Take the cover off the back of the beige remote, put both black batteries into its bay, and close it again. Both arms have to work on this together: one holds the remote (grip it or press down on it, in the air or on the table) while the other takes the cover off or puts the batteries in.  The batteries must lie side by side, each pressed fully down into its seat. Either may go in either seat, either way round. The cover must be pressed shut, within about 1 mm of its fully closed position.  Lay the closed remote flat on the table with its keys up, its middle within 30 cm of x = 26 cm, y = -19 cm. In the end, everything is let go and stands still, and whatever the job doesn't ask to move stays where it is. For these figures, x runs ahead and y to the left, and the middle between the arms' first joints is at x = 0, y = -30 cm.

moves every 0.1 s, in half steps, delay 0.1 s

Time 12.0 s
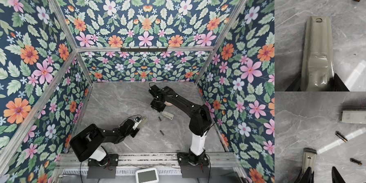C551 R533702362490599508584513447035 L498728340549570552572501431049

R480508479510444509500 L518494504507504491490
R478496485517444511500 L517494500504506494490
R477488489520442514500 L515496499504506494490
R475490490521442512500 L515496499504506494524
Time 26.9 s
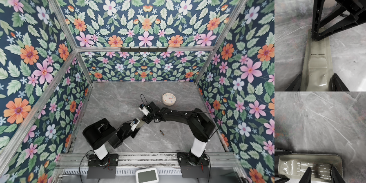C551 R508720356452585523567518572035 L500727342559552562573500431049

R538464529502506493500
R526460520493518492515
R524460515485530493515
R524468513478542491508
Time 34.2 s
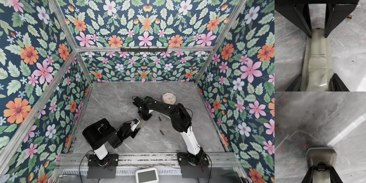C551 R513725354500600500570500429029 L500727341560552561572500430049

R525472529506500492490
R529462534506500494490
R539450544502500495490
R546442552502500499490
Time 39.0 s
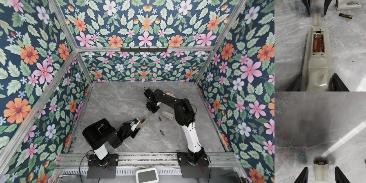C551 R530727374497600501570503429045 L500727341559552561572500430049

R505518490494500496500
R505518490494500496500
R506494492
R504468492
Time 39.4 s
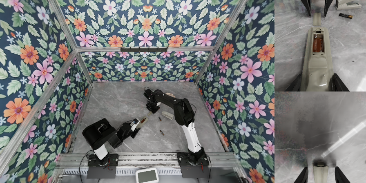C551 R530728373498600500570501429045 L500727341559552561572500430049

R502430495500498500500
R500400500503494501500
R507406491505478502485
R516418479505462502485
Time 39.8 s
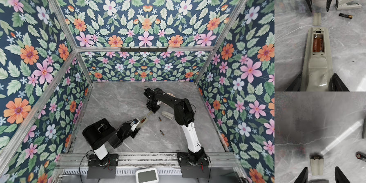C551 R531723372500600497571498429042 L500727341559552561572500430049

R525440468505450502492
R527454467506444504500
R525464470506442504500
R520468478509440507500
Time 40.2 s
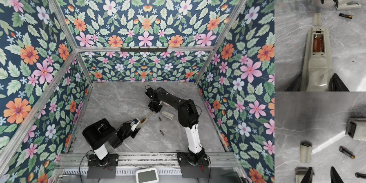C551 R535718367501600495584496446031 L500727341559552561572500430049

R518468485512440509500
R518468485512440511500
R517466488514440510500
R517468488514440510500
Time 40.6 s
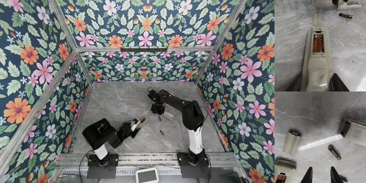C551 R539718361502600494596496472031 L500727341559552561572500430049

R515468488513438508500
R517470488513438508500
R519472487512438509500
R521474486512440509500
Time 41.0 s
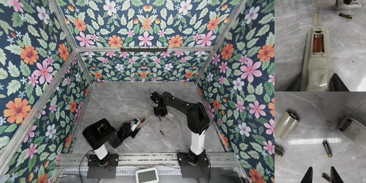C551 R542717357501600495600499500031 L500727341559552561572500430049

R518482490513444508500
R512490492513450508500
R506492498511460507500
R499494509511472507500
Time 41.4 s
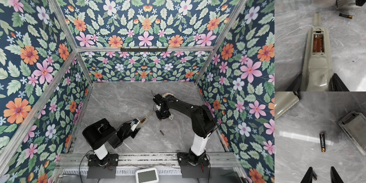C551 R546718352501600495597500525031 L500727341559552561572500430049

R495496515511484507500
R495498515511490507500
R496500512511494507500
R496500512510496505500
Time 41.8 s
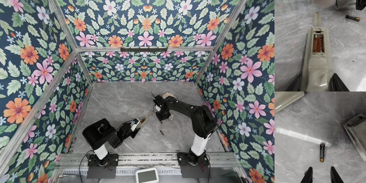C551 R546720352501600496594501534031 L500727341559552561572500430049

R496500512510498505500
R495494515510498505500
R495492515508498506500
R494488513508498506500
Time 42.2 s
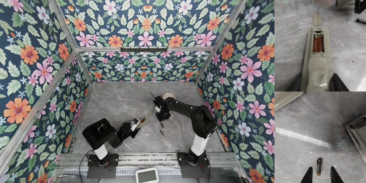C551 R546722352500600496594501534031 L500727341559552561572500430049

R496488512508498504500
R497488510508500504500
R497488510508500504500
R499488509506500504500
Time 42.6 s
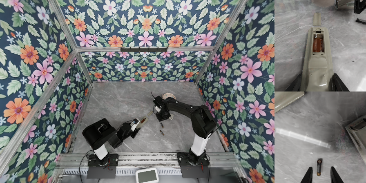C551 R546722352500600497594501534031 L500727341559552561572500430049

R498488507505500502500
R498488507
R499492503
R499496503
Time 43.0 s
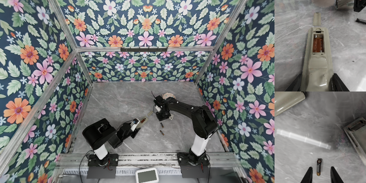C551 R545721353499600499594502534031 L500727341559552561572500430049

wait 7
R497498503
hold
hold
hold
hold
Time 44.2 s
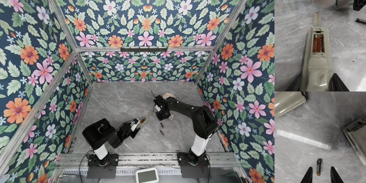C551 R545720353499600500594502534031 L500727341559552561572500430049

hold
R505504477500502500500
R510506456500506500500
R517510435500508500500
R518512430498510501500
R514514442498510501500
R508524463500510500500
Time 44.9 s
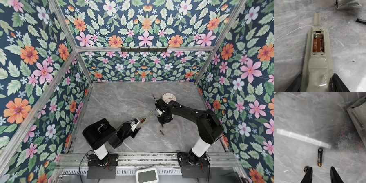C551 R548720345499600500594501533031 L500727341559552561572500430049

R503532473500508500500
R503536480497508499500
R504532486497506499500
R503530490
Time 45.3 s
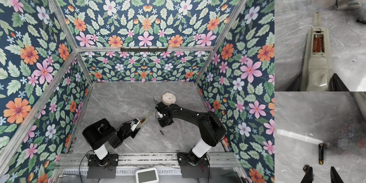C551 R548723341498600500595502531031 L500727341559552561572500430049

R503532490
R506536487
R506538487
R506538487494502496500
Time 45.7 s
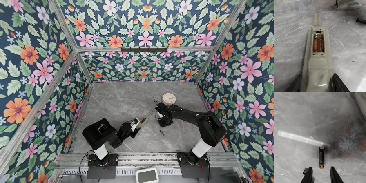C551 R548725342497600502595502530031 L500727341559552561572500430049

R506534487494502496500
R508528487494502496500
R509526484494502496500
R509524484494502496500
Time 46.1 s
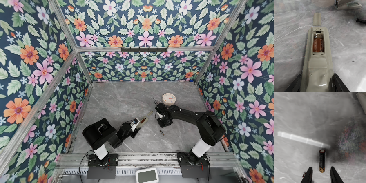C551 R548726342497600502595502530031 L500727341559552561572500430049

R509524484494502496500
R508520487494502496500
R504514492
R501506496
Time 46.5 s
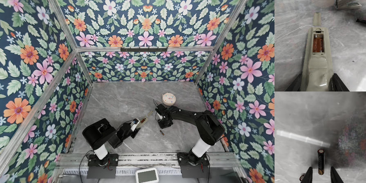C551 R549729340498600500596502529031 L500727341559552561572500430049

hold
hold
hold
hold
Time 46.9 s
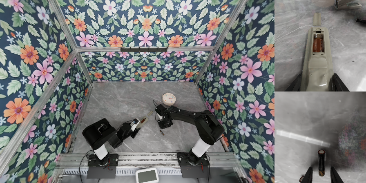C551 R549729340499600500596501529031 L500727341559552561572500430049

R502500499500500500475
R502500499500500500475
R500498500500500500489
hold
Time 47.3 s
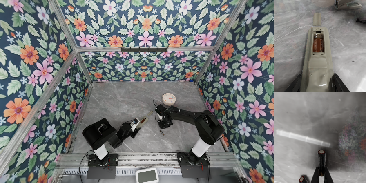C551 R549729340499600500596501529009 L500727341559552561572500430049

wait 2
R501472502
R501446502
R489412506499508503500
R477386512500514506500
R458408513496528508500
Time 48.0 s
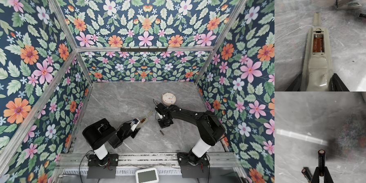C551 R548723341499600499596501527009 L500727341559552561572500430049

R446442504490538508500
R439476496482546509500
R435496497477552508500
R433498502478556510500
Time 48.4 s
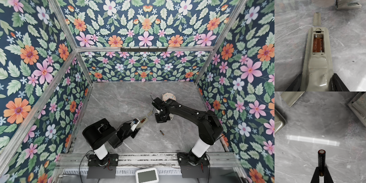C551 R540714344496600499599505511009 L500727341559552561572500430049

R429492508481558511500
R425488510481558511500
R425488510480558509500
R426490507477556508500
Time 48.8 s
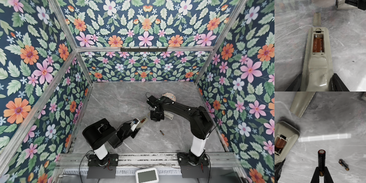C551 R531714347491599493598507484009 L500727341559552561572500430049

R427492504477556508500
R427492504477556506500
R427492504474556505500
R427490504474556505500
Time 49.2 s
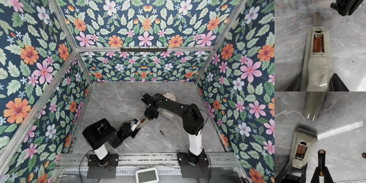C551 R520714349486598488591508458009 L500727341559552561572500430049

R431492503473554503500
R454492495477540502500
R459498491479534501500
R464502489481530500500
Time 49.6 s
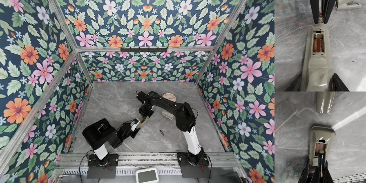C551 R510714351482597484578505438009 L500727341559552561572500430049

R468502492484524502500
R474508488488516502500
R482510485491510503500
R483512487492506503500
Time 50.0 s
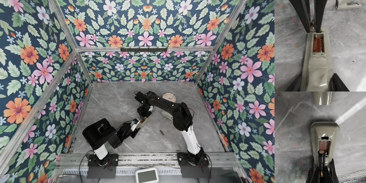C551 R507716351480596481571501429009 L500727341559552561572500430049

R486512490494504502500
R488516489494502502500
R490520489494500502500
R489524487494500502500
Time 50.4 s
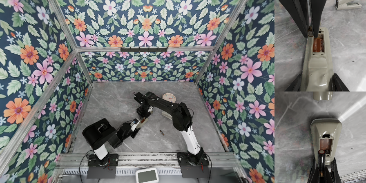C551 R506717350480596481570501428009 L500727341559552561572500430049

R489526487494500502500
R490520489
R491514493
R494508494
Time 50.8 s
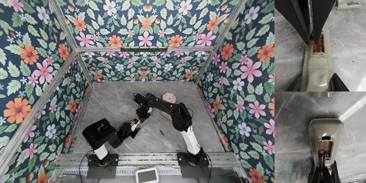C551 R505719349480596481570501428009 L500727341559552561572500430049

R495508493
R495508491494500502500
R495508491494500502500
R497506492
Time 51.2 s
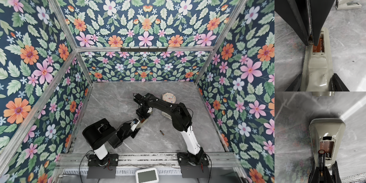C551 R505719349479596481569501428009 L500727341559552561572500430049

R498506494
R499502496
hold
hold
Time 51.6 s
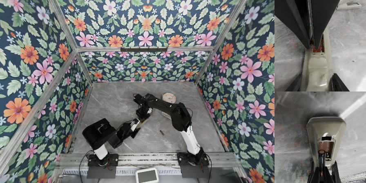C551 R504720348479595479569500428009 L500727341559552561572500430049

hold
R501508497
R501518496
R502524495499502498500
R502524499
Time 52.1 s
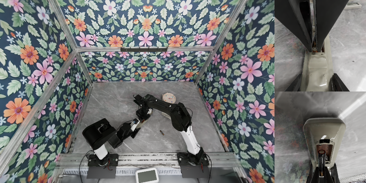C551 R505722347479595478569499428009 L500727341559552561572500430049

R499514504
R499508504
R499506504
R501506504
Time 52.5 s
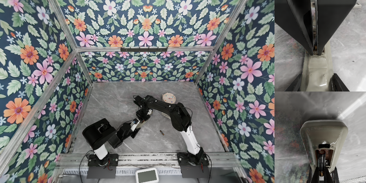C551 R504724347479595479569499428009 L500727341559552561572500430049

R507504508
R513502512503500497500
R514502516
R517502517
R517502519503500497500
R519502523505500496500
R522502526505500496500
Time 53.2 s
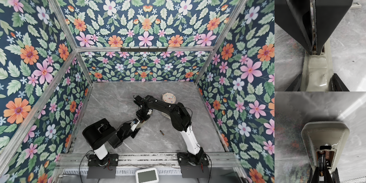C551 R505724348478595479569499427009 L500727341559552561572500430049

R521502524507500495491
R521502524507500495491
R519502523507500495492
R518502521507500495492
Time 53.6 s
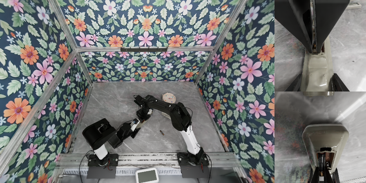C551 R505724348478595479569500427009 L500727341559552561572500430049

R518502521507500495492
R518502521507500495492
R518502521505500496492
R517502519504502494492
R512502515504500494492
R511502513504502494492
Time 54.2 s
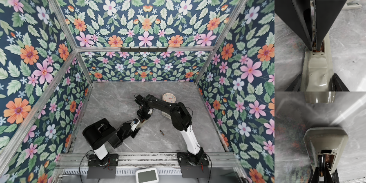C551 R506724349478595479569500428009 L500727341559552561572500430049

R510502511504502494492
R510502511504502494492
R510502511504502494492
R510502511504502494492
R508502512505502496492
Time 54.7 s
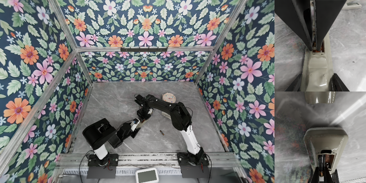C551 R506724349478595479569500428009 L500727341559552561572500430049

R508502512505502496492
R508502512505502496492
R508502510505502496492
R508502510505502496492
R508502510505502496492
R508502510505502496492
R508504510511502490492
R508506510516502486492
R508506510516502486492
R508506510514502486492
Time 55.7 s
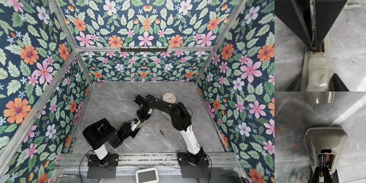C551 R506724349480596480570500428009 L500727341559552561572500430049

R508506510511502490514
R508506510508502493510
R508506510506504494507
R484500484496500506500
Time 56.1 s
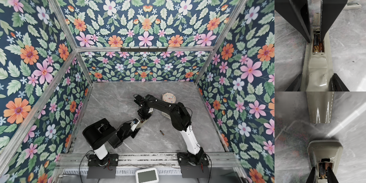C551 R510725354488599489568500427019 L500727341559552562572500430049

R470498468491496510500
R473498471491496510500
R475498471491498510500
R468490465491498510500
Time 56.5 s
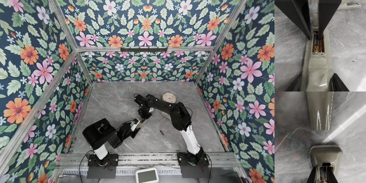C551 R510725354489599490568500427018 L500727341559552562572500430049

R465482461491498510500
R473474465492498507500
R482466474495498504500
R493466486497500503482
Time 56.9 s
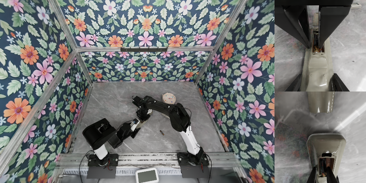C551 R507725350488599489569500428018 L500727341559552562572500430049

R495468491497500503482
R499474490497500503492
R495476493
R494476496
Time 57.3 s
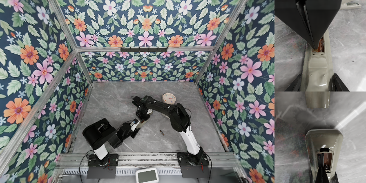C551 R507724350489599488569499427000 L500727341560552561572500430049

R494476496
R494476496
R493476498500498506500
R491478499500498506500
